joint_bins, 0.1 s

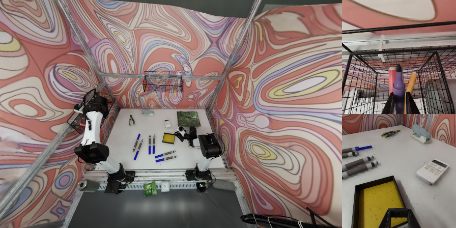R joints 7 100 28 41 -51 -23, 338 -135 83, 46 83 -32, 87 -49 -2, 24. L joints 13 96 110 -80 -58 -60, 297 517 358, 2 87 -49, 100 -5 -4, 14. Camera -135 -55 921, 66 -3 -75, -2 -100 3

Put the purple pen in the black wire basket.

128 128 128 128 128 128 0 129 129 126 128 130 126 0
